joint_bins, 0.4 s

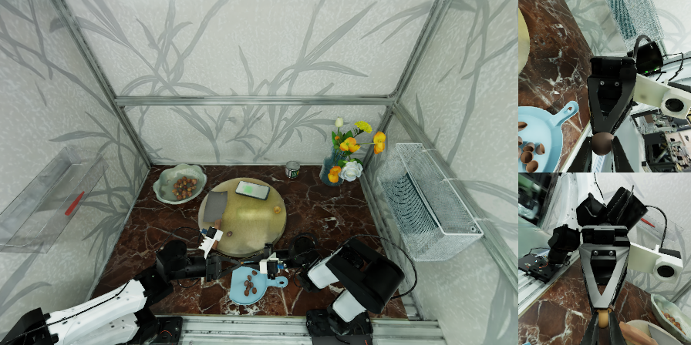R joints 38 90 12 84 -55 -25, 144 -11 186, -7 100 6, 87 3 50, 11. L joints -44 55 18 24 36 -51, 139 16 190, 11 -97 -21, -48 -24 84, 18. Camera -112 -62 888, 67 -1 -75, -3 -100 -2

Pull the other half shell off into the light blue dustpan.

127 127 129 125 126 127 0 140 113 127 113 140 132 10
